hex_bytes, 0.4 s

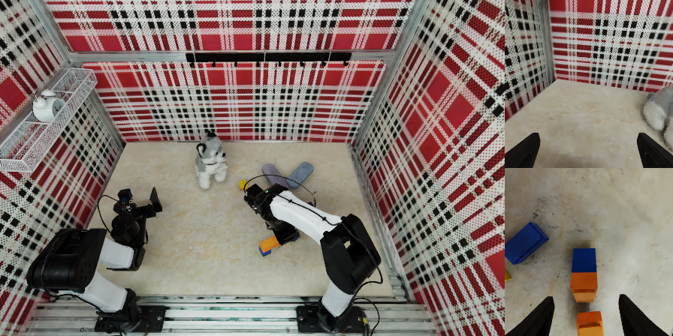R 116 792 369, 37 92 13, 36 -1 -93, 60. L -405 746 490, -18 3 98, 98 -6 18, 95. Camera 887, 0 78 63, 100 1 0

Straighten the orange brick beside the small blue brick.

7B07E98EB7FE8007FF5DB800800800800800800000
